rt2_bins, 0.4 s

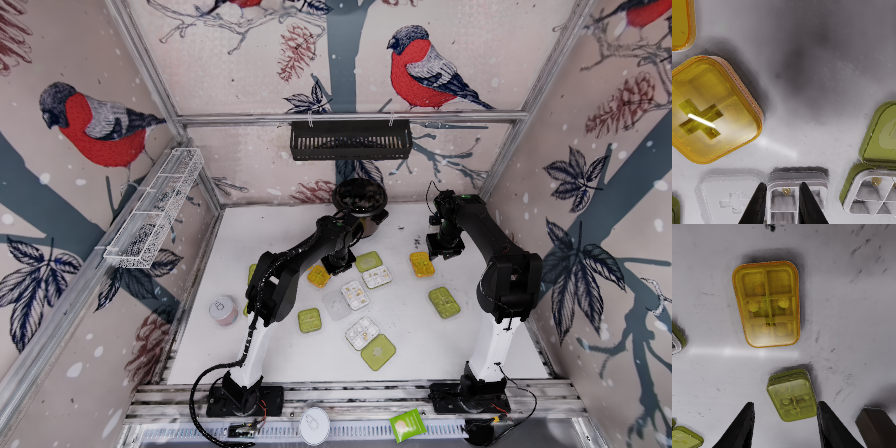R 379 -283 124, -2 -1 -100, 6 -100 0, 42. L 368 45 60, 6 -2 -100, 45 -89 4, 20. Camera -118 50 887, 65 0 -76, -1 -100 -1

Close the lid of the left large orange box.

0 128 128 128 128 128 128 138 191 185 128 137 113 138 197
